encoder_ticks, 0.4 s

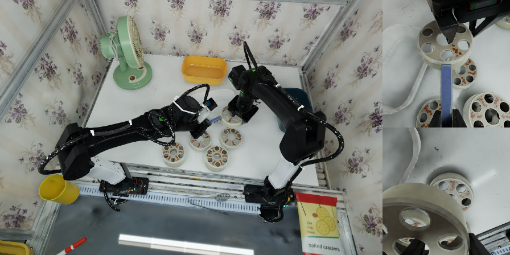R joints 26 101 90 -81 0 64, 274 -162 152, -2 0 -100, -61 -80 1, 42. L joints -57 77 57 -19 2 0, 220 -30 192, 42 -65 -64, -84 -55 0, 10. Camera -196 8 894, 49 3 -87, 7 -100 0
2340,3196,3070,1123,2051,2781,42,1398,2927,2696,1835,2066,2048,10

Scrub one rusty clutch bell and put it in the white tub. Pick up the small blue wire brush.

2340,3196,3070,1123,2052,2778,0,1379,3005,2765,1839,2062,2048,0
